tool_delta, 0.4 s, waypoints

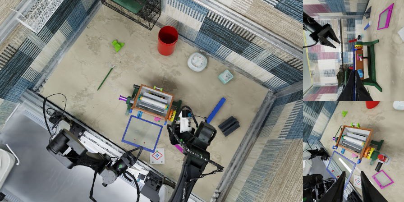R 95 950 63, -44 73 52, 88 45 11, 36. L -51 1047 -38, 76 2 65, -1 100 -1, 3. Camera 1189, 0 98 18, 100 0 0

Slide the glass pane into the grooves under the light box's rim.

R500500500500500500501 L494501510499499499497
